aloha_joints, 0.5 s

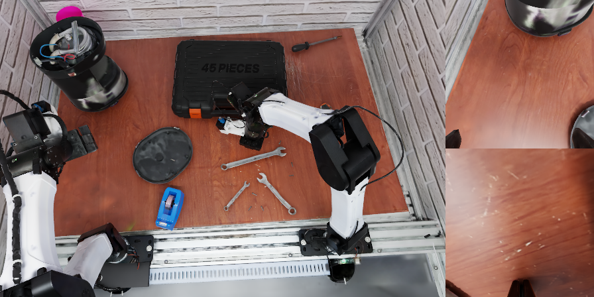R joints 34 119 81 -51 0 -36, 314 -93 13, -1 0 -100, 94 -34 -1, 3. L joints 21 61 48 -42 1 0, 269 404 165, 53 18 -83, 34 -94 1, 94. Camera -21 19 856, 35 -2 -94, -4 -100 1
[0.374, 1.072, 0.845, -0.739, 0.020, 0.002, 1.00, 0.592, 2.074, 1.407, -0.894, -0.001, -0.632, 0.04]

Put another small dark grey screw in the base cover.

[0.374, 1.072, 0.845, -0.739, 0.020, 0.002, 1.00, 0.623, 2.036, 1.518, -1.049, -0.022, -0.607, 0.00]
